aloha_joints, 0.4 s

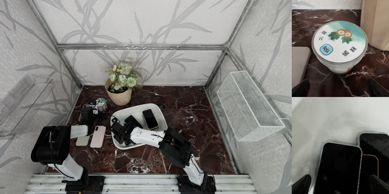R joints 62 123 87 -27 21 13, 289 113 43, 51 22 -83, 64 -74 20, 87. L joints 2 100 37 30 1 0, 434 317 56, 84 2 -55, 2 -100 0, 87. Camera -60 -28 847, 62 0 -78, 0 -100 0
[0.037, 1.746, 0.652, 0.516, 0.011, 0.008, 0.99, 1.088, 2.145, 1.526, -0.474, 0.359, 0.221, 0.99]

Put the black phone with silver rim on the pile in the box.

[0.037, 1.746, 0.652, 0.516, 0.011, 0.008, 1.00, 1.085, 2.164, 1.531, -0.467, 0.353, 0.216, 1.00]
